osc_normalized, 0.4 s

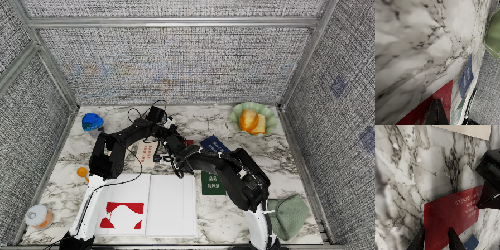R 381 -20 32, 51 9 -86, 86 -6 50, 30. L 503 -24 13, 7 -80 -60, 4 -60 80, 0. Camera -124 -53 888, 64 0 -77, 0 -100 0

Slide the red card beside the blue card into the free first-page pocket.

[0.008, -0.002, 0.004, 0.002, -0.009, -0.001, 0.35, -0.003, 0.003, -0.003, 0.002, -0.007, 0.008, 1.00]
